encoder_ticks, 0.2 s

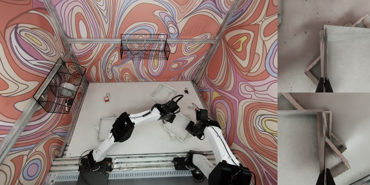R joints -11 57 39 -57 -2 30, 186 -335 82, 24 0 -97, -64 -75 -16, 4. L joints -61 136 120 -41 -4 -22, 296 -212 82, 30 -44 -85, -64 -75 16, 4. Camera -118 37 871, 64 -1 -77, -1 -100 1
1922,2701,2487,1402,2026,2392,4,1351,3595,3415,1577,2006,1803,4

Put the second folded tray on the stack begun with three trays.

1922,2701,2487,1402,2030,2390,0,1351,3593,3416,1573,2007,1801,0
